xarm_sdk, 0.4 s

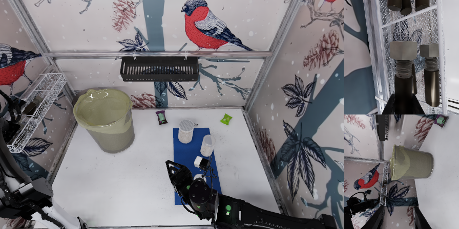R 198 -27 299, 81 57 -17, -7 -19 -98, 41. L 285 568 378, 32 50 -80, -10 -83 -56, 21. Camera -83 -33 894, 67 0 -75, 0 -100 0
right.set_servo_cartesian([197.9, -27.3, 298.9, -99.9, -6.5, -53.9])
right.set_gripper_position(371)
left.set_servo_cartesian([285.4, 567.6, 378.0, -145.4, -12.2, -15.4])
left.set_gripper_position(189)

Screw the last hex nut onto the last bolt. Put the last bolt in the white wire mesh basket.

right.set_servo_cartesian([197.9, -27.3, 298.8, -99.9, -6.5, -53.9])
right.set_gripper_position(380)
left.set_servo_cartesian([285.3, 567.3, 379.0, -144.8, -12.5, -15.5])
left.set_gripper_position(373)
